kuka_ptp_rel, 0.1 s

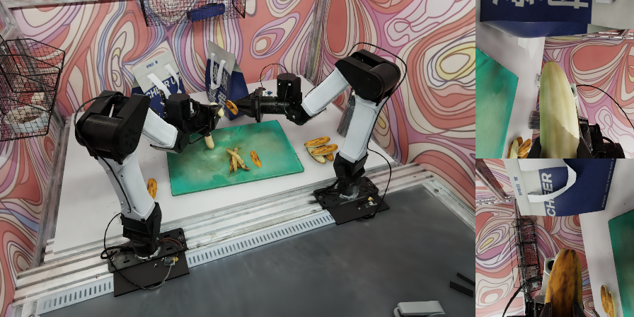R joints 23 89 32 50 -35 92, 340 -57 175, 52 85 -11, -15 -3 -99, 17. L joints -35 89 35 44 18 -88, 327 9 172, 58 -80 -16, 12 -11 99, 25. Camera -475 210 709, 70 -23 -67, -32 -95 -1

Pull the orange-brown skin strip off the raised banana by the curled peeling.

R: PTP_REL {A1 0.89, A2 -2.19, A3 0.19, A4 -5.63, A5 2.09, A6 -3.97}
R: GRIP(15.3)
L: PTP_REL {A1 0.62, A2 -0.41, A3 1.86, A4 -5.47, A5 0.16, A6 3.76}
L: GRIP(23.0)
